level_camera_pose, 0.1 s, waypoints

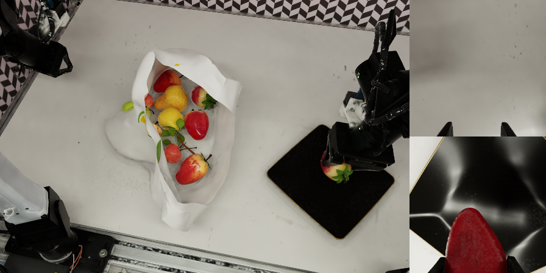R 255 601 321, -16 98 7, 98 17 -10, 47. L -326 565 550, 18 87 45, 93 0 -37, 39. Camera 690, -1 84 54, 100 1 0
R564650330484598507598517490047 L419641388518587545593500463039

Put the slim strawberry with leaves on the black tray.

R564651331484598507598517490042 L419641388519587545593500463040
